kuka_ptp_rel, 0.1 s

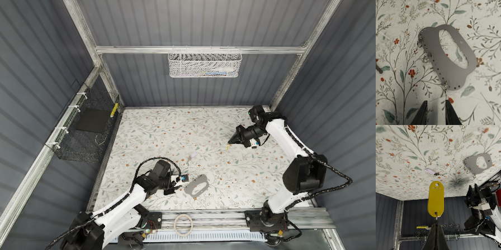R joints 7 99 89 -73 -43 105, 319 -148 199, 0 69 -72, -100 6 7, 2. L joints -34 55 22 -23 23 44, 157 117 57, 20 -62 -76, -98 -13 -15, 23. Camera -104 78 900, 61 -1 -79, -2 -100 0

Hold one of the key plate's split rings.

R: GRIP(0.0)
L: PTP_REL {A1 -0.20, A2 -0.03, A3 -0.03, A4 -0.06, A5 -0.08, A6 0.04}
L: GRIP(24.0)
